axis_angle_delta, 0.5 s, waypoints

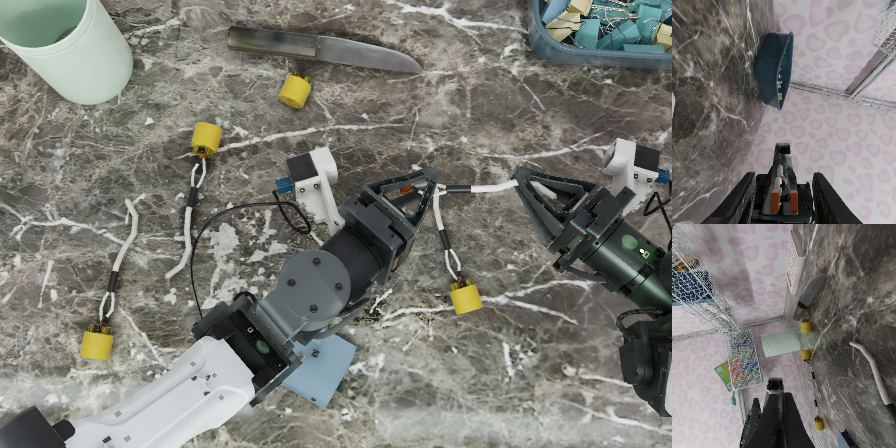R 373 -204 127, 69 71 -18, -25 0 -97, 5. L 361 -99 138, 68 -71 -19, 26 -1 97, 43. Camera 225 4 768, 16 -2 -99, -1 -100 2

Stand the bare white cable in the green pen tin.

right position: 0.0 0.0 0.0; rotation: 0.23 -0.97 -0.02 0.1; gripper: 0.0
left position: 0.0 0.0 -0.3; rotation: 0.93 0.35 0.04 0.5; gripper: 0.0
